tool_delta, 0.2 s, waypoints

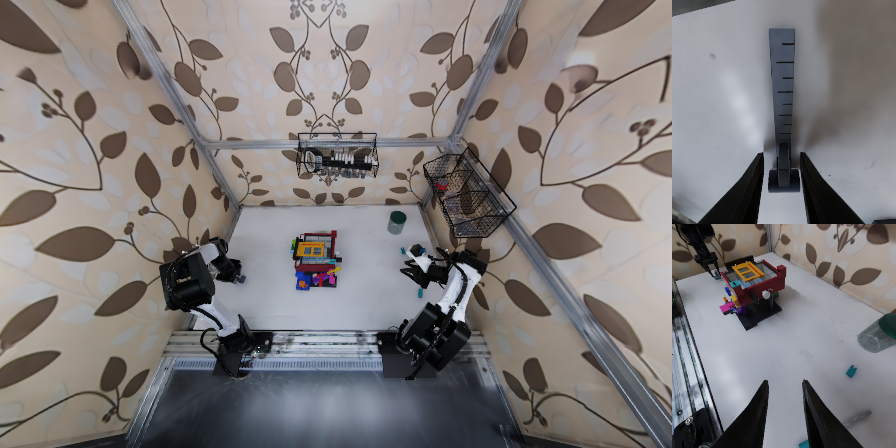R 245 683 353, -65 56 51, 62 1 79, 34. L -486 874 404, 0 100 -1, 18 1 98, 36. Camera 896, -2 77 64, 100 2 0

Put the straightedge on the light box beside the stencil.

R500500500500500500499 L500500500500500500464
